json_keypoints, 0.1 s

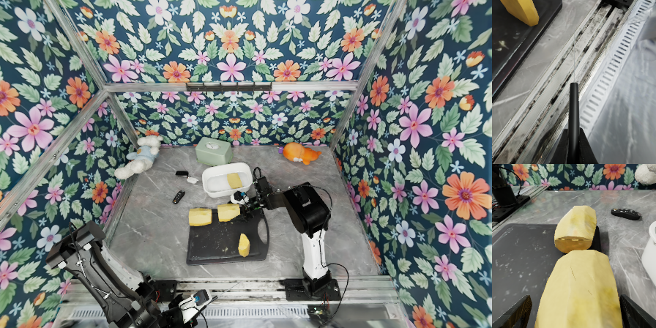R 296 5 50, -18 93 -33, 98 18 -4, 85. L -58 85 92, 33 -58 -74, -87 -50 1, 9. Camera -112 -63 889, 63 0 -78, -1 -100 -1
{"right": {"points": [317.9, -105.8, 89.7, 244.5, -4.0, 52.0, 348.1, 14.5, 47.3]}, "left": {"points": [-97.2, 155.1, 180.6, -70.3, 77.8, 91.6, -44.9, 92.4, 91.4]}}

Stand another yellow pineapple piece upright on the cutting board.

{"right": {"points": [319.1, -105.6, 78.7, 245.4, -3.3, 42.7, 349.4, 14.5, 35.6]}, "left": {"points": [-97.5, 155.0, 180.8, -66.8, 79.8, 91.8, -49.0, 90.1, 91.6]}}
